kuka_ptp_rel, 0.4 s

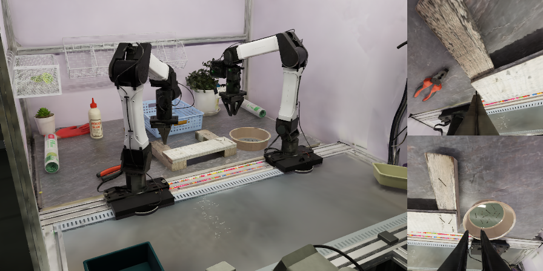R joints 27 89 72 -74 1 17, 238 -185 139, 0 -1 -100, 16 -99 1, 21. L joints -43 88 61 -65 -1 -20, 180 140 93, -5 4 -100, -39 -92 -2, 1. Camera -931 530 587, 83 -41 -38, -44 -90 0

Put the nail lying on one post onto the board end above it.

R: GRIP(19.8)
L: PTP_REL {A1 -6.60, A2 -4.15, A3 -5.50, A4 1.36, A5 -0.15, A6 -18.74}
L: GRIP(0.0)
